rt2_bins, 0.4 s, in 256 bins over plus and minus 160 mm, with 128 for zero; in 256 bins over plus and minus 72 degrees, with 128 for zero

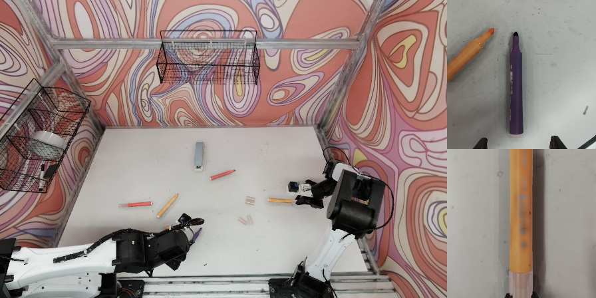R 308 -360 22, 7 49 -87, 100 -9 3, 14. L 118 84 89, 41 -28 -87, -55 -83 0, 41. Camera -120 -54 878, 63 -1 -77, -1 -100 0

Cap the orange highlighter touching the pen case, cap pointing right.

0 128 128 128 128 128 128 255 128 128 128 128 128 128 136
